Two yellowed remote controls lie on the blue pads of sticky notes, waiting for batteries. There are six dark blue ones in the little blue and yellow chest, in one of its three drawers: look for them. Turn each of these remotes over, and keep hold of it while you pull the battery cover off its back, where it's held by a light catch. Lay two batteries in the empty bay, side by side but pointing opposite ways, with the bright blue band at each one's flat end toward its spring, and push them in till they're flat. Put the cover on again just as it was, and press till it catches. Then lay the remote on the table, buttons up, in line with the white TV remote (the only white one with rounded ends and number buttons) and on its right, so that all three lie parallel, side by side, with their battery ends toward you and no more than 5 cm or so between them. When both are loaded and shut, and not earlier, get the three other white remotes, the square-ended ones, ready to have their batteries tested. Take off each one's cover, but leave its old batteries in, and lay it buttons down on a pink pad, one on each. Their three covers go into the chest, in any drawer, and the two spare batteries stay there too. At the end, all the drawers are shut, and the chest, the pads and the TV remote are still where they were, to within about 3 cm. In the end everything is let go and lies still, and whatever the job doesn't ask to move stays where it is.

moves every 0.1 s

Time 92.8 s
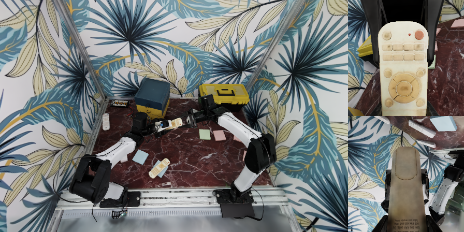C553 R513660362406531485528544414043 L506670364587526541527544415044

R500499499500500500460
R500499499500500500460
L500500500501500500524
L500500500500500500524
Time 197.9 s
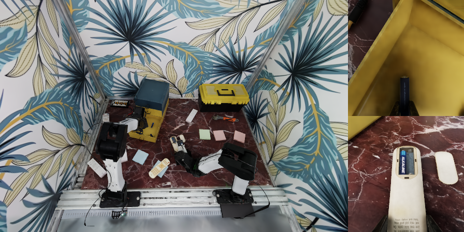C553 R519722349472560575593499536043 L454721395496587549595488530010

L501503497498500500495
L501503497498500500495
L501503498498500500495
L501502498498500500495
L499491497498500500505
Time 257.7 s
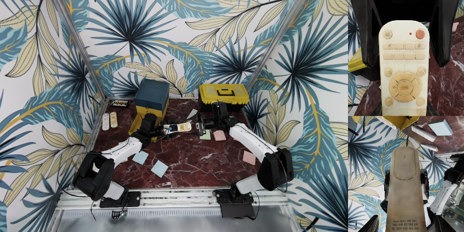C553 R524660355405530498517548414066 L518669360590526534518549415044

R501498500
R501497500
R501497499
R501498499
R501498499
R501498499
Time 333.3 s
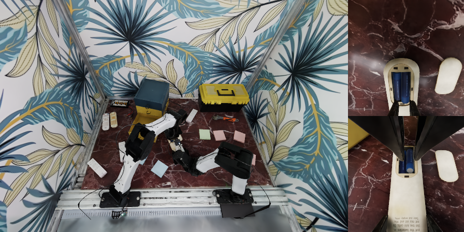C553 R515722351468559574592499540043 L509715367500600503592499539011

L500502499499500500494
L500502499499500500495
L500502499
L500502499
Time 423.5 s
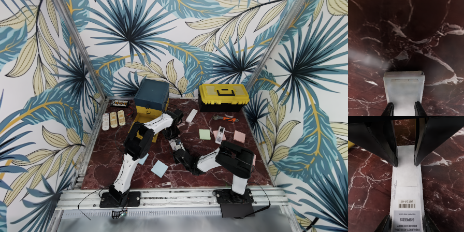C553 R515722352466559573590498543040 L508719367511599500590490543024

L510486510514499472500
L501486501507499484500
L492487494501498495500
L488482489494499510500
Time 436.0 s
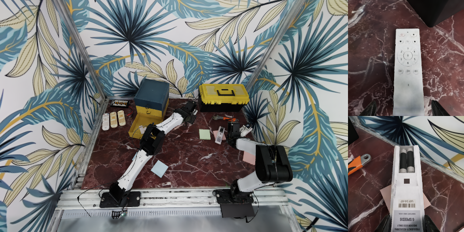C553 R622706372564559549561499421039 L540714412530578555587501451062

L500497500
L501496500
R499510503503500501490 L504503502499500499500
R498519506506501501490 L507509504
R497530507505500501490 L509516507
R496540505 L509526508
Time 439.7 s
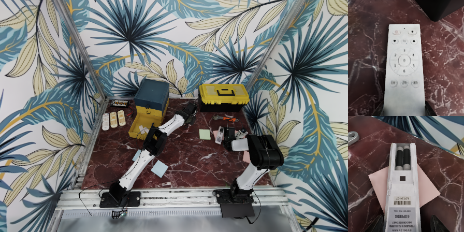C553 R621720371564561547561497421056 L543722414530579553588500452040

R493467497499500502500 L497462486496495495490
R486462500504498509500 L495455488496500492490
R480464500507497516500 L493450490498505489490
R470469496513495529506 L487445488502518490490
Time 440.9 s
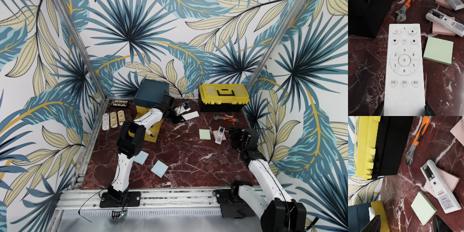C553 R594684364491551585530583453061 L527692394577561521522506403040

R437442480520470547500 L502423456549553467490
R439437478519465543500 L507426455552549466490
R439435475518461539500 L510428455553546465490
R442435474516456533500 L515428458557542466490
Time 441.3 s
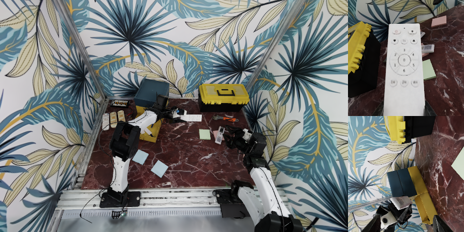C553 R580669360452526584500596471061 L530678384595532502487545411040

R444435472514452528500 L517429459560538467490
R448441472511450521500 L516434467559529471490
R452447473509449516500 L515442472557521475490
R459458483507457511500 L510456480544513481490
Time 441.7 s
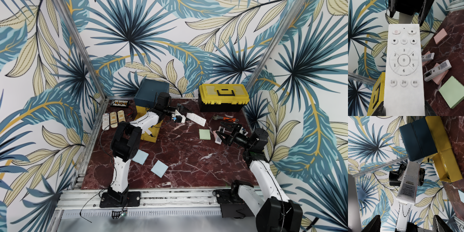C553 R567658357419507558486594470061 L536664378599511488484585450040

R464470492505464507500 L504468486533507487490
R467480496504476503500 L499479489518504492490
R471486500504486501500 L497486490508503496490
R481488497505493500500 L497488489504503498490
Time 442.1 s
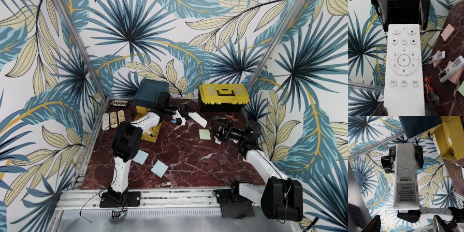C553 R557657357408503538488592463061 L538661377599508487488593466040

R490487497506496500500 L497488489503503498490
R497487499506499500500 L497488490503502498490
R498487499506498500500 L496488490503502498490
R498488498505498499500 L496488490502502498490
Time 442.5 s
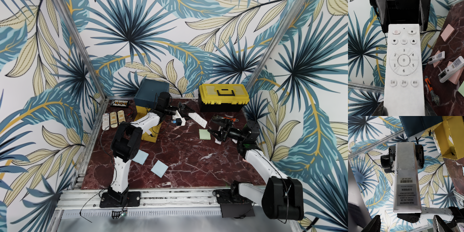C553 R556656358408503538488592464061 L538661377599507486488593466040

R498488497505497499500 L497488491502502499490
R498489497505497499500 L498488494503502499490
R498494496504498499500 L499493496
R498497496502498500500
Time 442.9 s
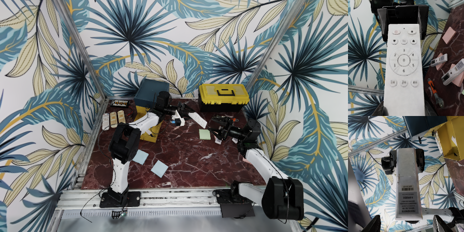C553 R555654358407502538488593466061 L537658375599506484489595470040

R498498496 L500502501
R499499497 L500502501
R500499498 L500502502
hold
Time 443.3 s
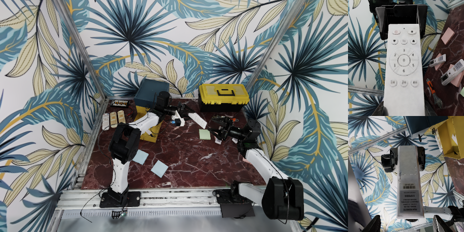C553 R555653357407502537489594467061 L537658374598507484488594469040

hold
hold
L500499502
hold
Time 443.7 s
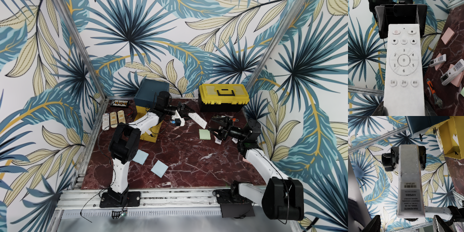C553 R555653357407501536489594469061 L537658374598507484488594469040

hold
R501502500 L500502501
R500502500 L500502501
R500502500 L500502501
R494503505500505500500 L500502501
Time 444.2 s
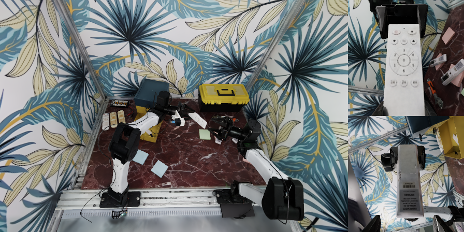C553 R555653357407501536489594468061 L537658374598507484488594469040

R487504510501509499500 L500502501
R479502512502507499500
R477499514502505499500 L500502501
R482500513502503499500
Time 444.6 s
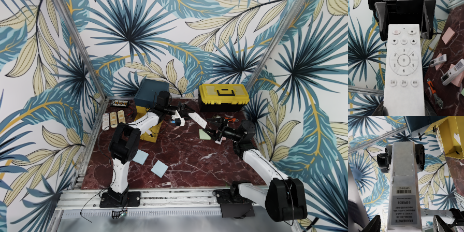C553 R548655357407502537489594467061 L537658374598507484488594469040

R485500511501501499500
R492496510503502499500
R496493509504502499500
R499494508504502499500
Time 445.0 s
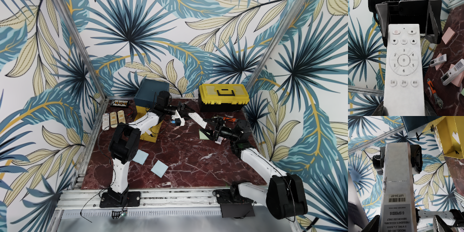C553 R545656358407503537489593465061 L537658374598507484488594469040

R499494508504502499500
R499494507504501499500
R499494507504501499500
R499495506503501500500
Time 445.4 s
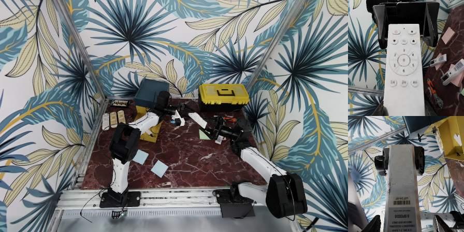C553 R545655359407502538489594468061 L537658374598507484488594469040

R500498503
hold
hold
hold
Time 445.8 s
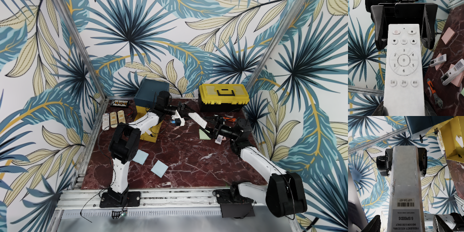C553 R545654360408502538489594469061 L537658375598507484488594469040

hold
hold
hold
hold
R500501500499500500460
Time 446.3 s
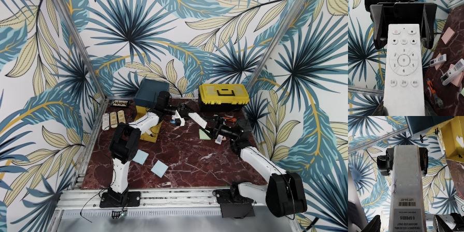C553 R545654360408501538489595469053 L537658375598507484488594469040

R500501500499500500460
R500501500499500500460
R500501500500500500461
R500501500499500500461
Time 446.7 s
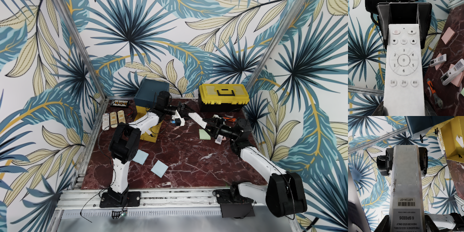C553 R545654360408501538489595469040 L537658375598507484488594469040

R500501500499500500461
L500500500500500500523
L500500500500500500523
L500500500500500500521
hold
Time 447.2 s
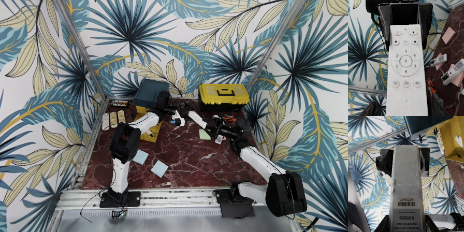C553 R545654360408502538489594468040 L537658375599507484489595470062

hold
hold
L480504502492499503500
L460507505485498506500
R506517512506514492490 L455507508465487515470
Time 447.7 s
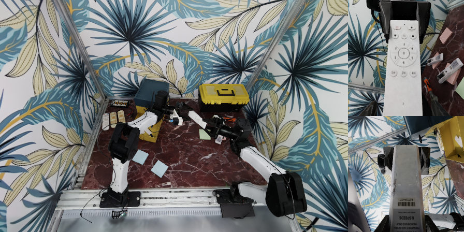C553 R545655360408502539489594468040 L532660377599509486487591462055

R512535524511528483490 L458503508449477522470
R510558525514532471490 L475497497440471525483
R508571522515532462490 L487497491436468526500
R499573512516522454490 L490501491436465525500
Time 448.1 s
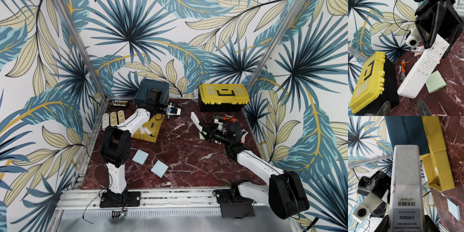C553 R543672364422519560507597478040 L524660379597526502487555418032

R494573505516515449490 L489506491437462525500
R486565500518506446490 L485512490438459524500
R480558496520499444490 L482514489440456524500
R476552492523492441490 L480520488442453524500
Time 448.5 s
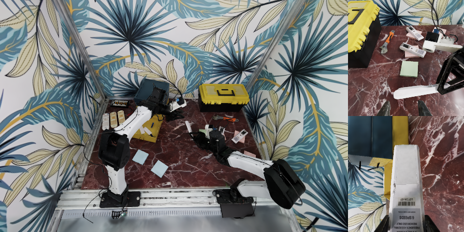C553 R534693360438545564554584493040 L522664378585551513516499401032

R473545490526487440490 L479525488444451525500
R472534493531484439490 L477528488448448525500
R472528495535483439490 L476533488451446526500
R475528498534484444490 L474543489454443527500
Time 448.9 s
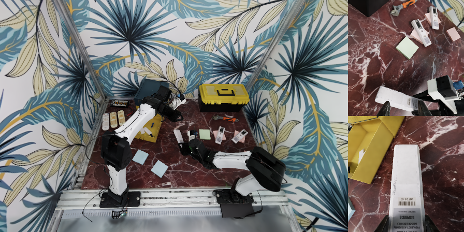C553 R521707352454560565588539527040 L519668375565574517560463429032

R477528500532486449490 L472550489456441529500
R485527503523492468490 L469554489462439530500
R489524504514496484490 L468555490468438531500
R496516506507500495490 L467560490474438531500
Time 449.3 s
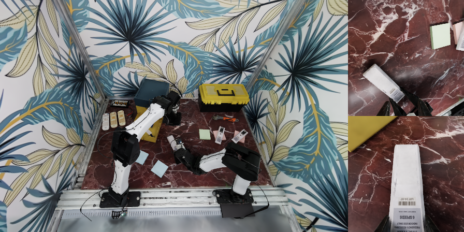C553 R516720350465562570590501544040 L514683372535593512593466488032

R498510506504501499490 L468564492479439531500
R499505505503501501490 L471571492484448528500
R501506503 L475574492488456525500
R502506502501501499490 L480562490491474518500
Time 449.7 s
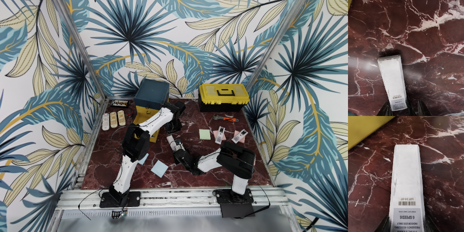C553 R515722350465560572590501544040 L510705370508600504592491537032

R504506501 L484550489493488512500
R504505501 L488528492497496508500
R504506501 L490513495499498505500
R505506501 L491506497500499505500
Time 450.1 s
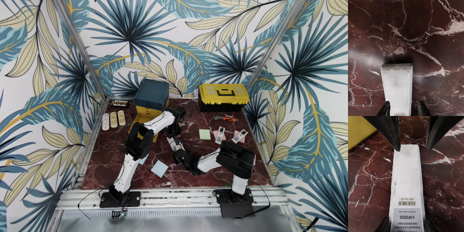C553 R515722351465560572590501544040 L509713369505600500590496543032

R505506501 L490506495499499505500
R505505500 L489506494499500506500
R505505500 L489506493498500506500
R505505499 L490504494498500505500
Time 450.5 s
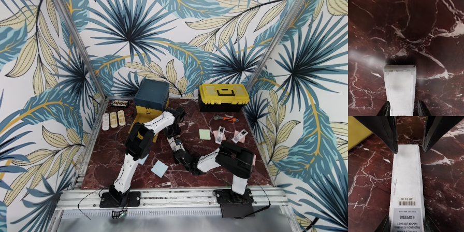C553 R515722351465559572590500543040 L508714369503600500590497544032

R504504499 L493501495499500504500
R504504499 L495501496499500503500
R504504499 L496501496
R504504499 L499499498
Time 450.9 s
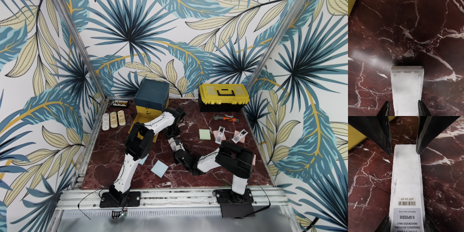C553 R515722351465559573590500543040 L506715368499600500590501544032

R503504498
R503504498 L501498500
R503504498 L501498500
R503504499 L501498501
R503504499 L501498501
R502504498 L501498501
R502504498 L501498501
R502504498 L501498501
R503503499 L501498501
R503503499 L501498501
R502503499 L501498501
R502503498 L505504501496500497500
R502503498 L509510500491501494500
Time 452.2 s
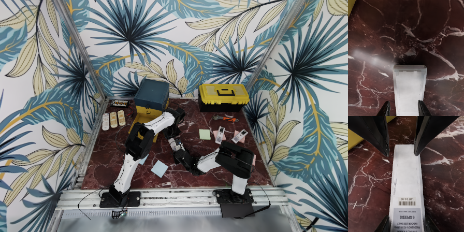C553 R515722351465559573590500543040 L507714367500600499590501544032

R502503499 L508514501492500495500
R502502499 L503521500494500498500
R501502499 L497519498495500500500
R501502499 L497514499496500500500
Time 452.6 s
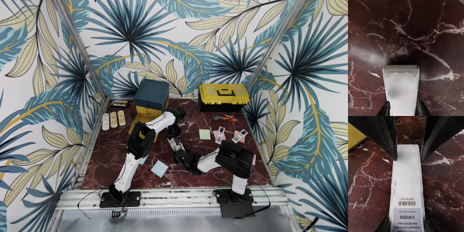C553 R515722351465559573590500543040 L509716368503600496590499544032

R501502499 L498513500497500500500
R502502499 L498513499497500500500
R501502499 L498513499497500500500
R501502499 L498513499497500500500
R501502499 L498512499497501500500
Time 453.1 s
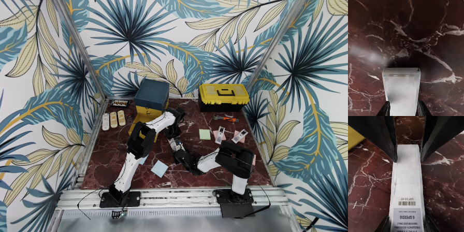C553 R515722351465559573590500543040 L508718368503600494590500544032

R502502500 L498508499
R502502500 L500503500
R501502499
R501502499
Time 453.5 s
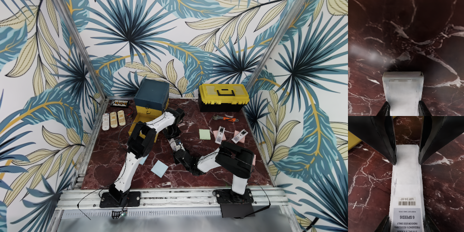C553 R515722351465559573590500543040 L508719367503600493590500543032

R501502499
R501502500
R501502499
R501502499 L500501500500499501494
L500501500500499500494
L500501500500499500489
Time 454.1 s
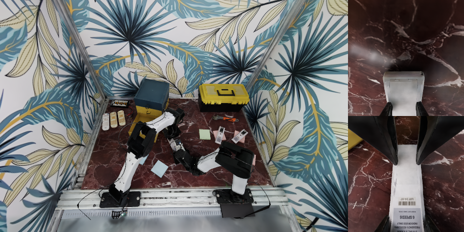C553 R515722351465559573590500543040 L508719367503600493590501543025

L501501500500500500489
L501501500500500500489
L501501500500500500494
L501501500500500500494
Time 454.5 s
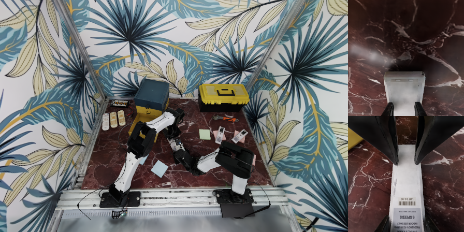C553 R515722351465559573590500543040 L508719367503600493590501543024

L511495509507500487494
L521489517514500474504
L515487513516499471500
L510486509514499472500
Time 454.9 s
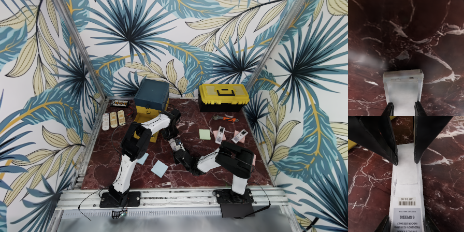C553 R515722351465559573590500543040 L508718367517598501589484544024

L501486501508499483500
L492486493501498494500
L488482489495499509500
L484479483489501520500
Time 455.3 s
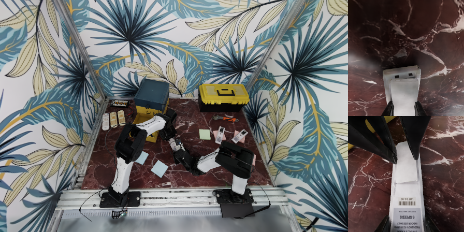C553 R515722351465559573590500543040 L507716367524597502587478545024

R501497499 L485477487488501525500
R502493499 L488479490488502526500
R500489500 L494481494493501518500
R498485501500500502490 L499481499497501510500
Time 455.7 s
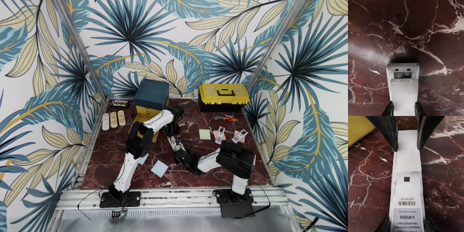C553 R516722351467560573591498542040 L508713368507600493590497544024

R496486501 L497482497499500506500
R494486502501499504490 L496484498500500504500
R492487502501499504490 L495488496500500504500
R492487502501499505490 L496490496500500503500
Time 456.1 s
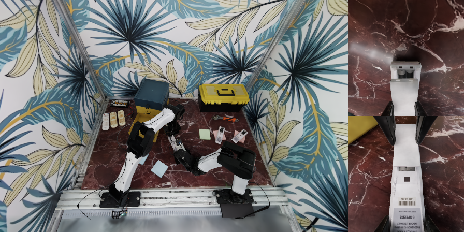C553 R517722351468560573591497542040 L508712368505600492590499543024

R492487502501499505490 L497489497
R492487502501499505490 L498488498
R492487502501499505490 L498489499
R492488502501499505490 L499491500
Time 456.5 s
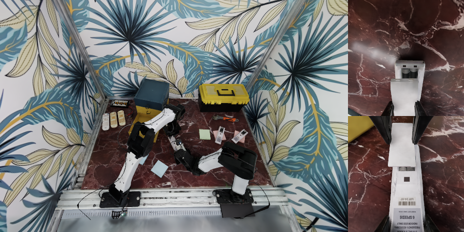C553 R517722350468561572591497542040 L508711368503600491590502543024

R491488503501499505490 L499492501
R491489503502499505490 L500492501
R491490503502499505490 L500493501
R491490503502500505490 L501494501
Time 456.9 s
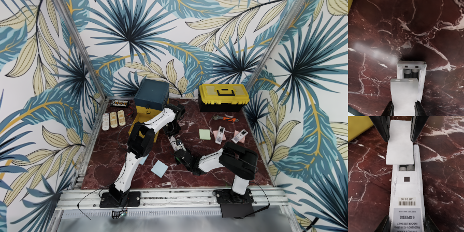C553 R517721350468562572590497543040 L507711368502600491590502543024

R492490504502500505490 L501494501
R493491504502500504490 L501494501
R495491504503501504490 L501495501
R495491504503501504490 L501497501
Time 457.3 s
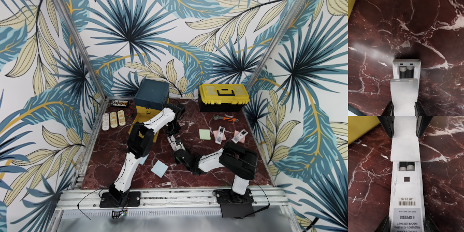C553 R517721350467562571590498544040 L508709368503600492590501543024

R496491504503501503490
R496491505503501503490
R496492505503501503490
R496492505503501503490
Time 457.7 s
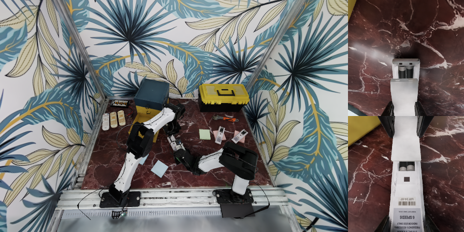C553 R516721350466561571590499544040 L508709368503600492590501543024

R497493504502501503490
R498495503
R500497502
R500498501
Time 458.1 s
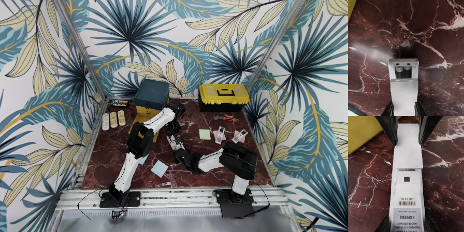C553 R515720351465560572590500544040 L508709368503600492590501543024

hold
hold
hold
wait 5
L493481500502498501500
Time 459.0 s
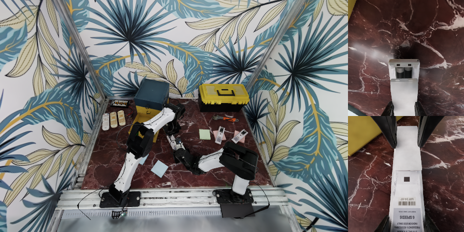C553 R515719351465559572590500543040 L508709368503600493590501544024

L487461500503497502500
L472446505509494502500
L459436509516493503500
R507498496498500495490 L443437517522492503500
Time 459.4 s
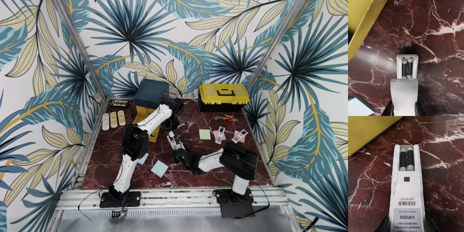C553 R515719351465560572590500543040 L502694370504600503588495547024

R512496492495500490490 L435446523524491504500
R516476492495502490490 L430464532526493505500
R518460494496504491490 L429478538526495507500
R546468495496515493490 L429495542525498509500
